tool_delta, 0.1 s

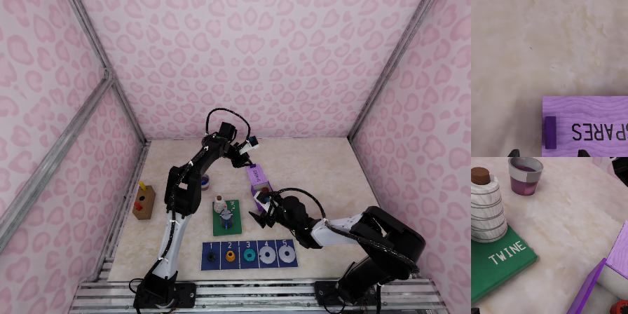R 84 788 413, -66 41 63, 60 -22 77, 91. L 52 778 629, 68 71 19, 27 0 -96, 39. Camera 884, -1 77 64, 100 1 0

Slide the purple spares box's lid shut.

R489518499483488522501 L500500500500500500501
